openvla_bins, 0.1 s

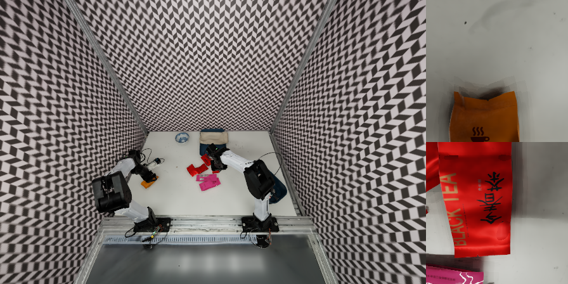R 37 180 917, -1 46 89, 99 -10 7, 39. L -417 231 906, 16 51 85, 73 51 -45, 78. Camera 899, -1 -63 -78

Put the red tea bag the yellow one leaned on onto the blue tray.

128 128 128 128 128 128 112 128 128 128 128 128 128 217
